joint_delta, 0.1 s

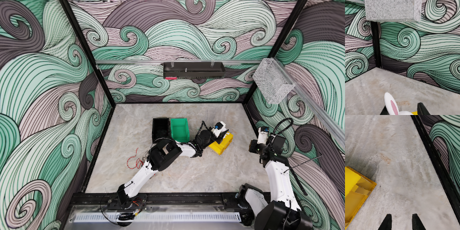R joints -26 53 35 -26 -9 -8, 265 -408 157, 71 -18 -68, -26 -97 -1, 24. L joints -57 139 89 54 1 1, 357 -258 169, 53 -85 7, -85 -53 -1, 31. Camera -129 61 880, 64 0 -76, 0 -100 0

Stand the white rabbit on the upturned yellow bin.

R500500500500500500499 L496518502517496496488
